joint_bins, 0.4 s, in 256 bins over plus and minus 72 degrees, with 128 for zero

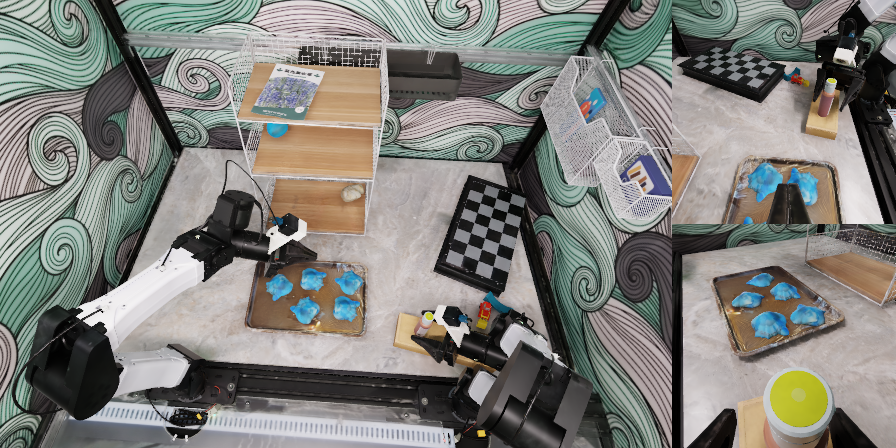R joints -31 67 13 -52 -71 -105, 147 -206 82, 41 86 -32, 90 -44 -2, 61. L joints -23 72 48 -17 56 34, 232 50 226, 6 -93 -36, -100 -7 1, 0. Camera -132 -21 894, 56 3 -83, 6 -100 1

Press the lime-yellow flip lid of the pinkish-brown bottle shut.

128 111 143 97 128 127 191 128 128 128 128 128 128 0
